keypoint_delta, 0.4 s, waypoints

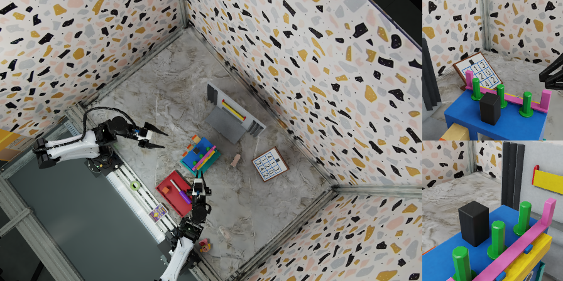R -46 1260 56, 1 15 99, 100 0 -1, 13. L -192 1195 188, 96 9 -26, -27 1 -96, 47. Camera 1508, 0 99 16, 100 0 0

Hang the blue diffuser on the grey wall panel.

R591510511456489500526486504 L573546571418525421476525399
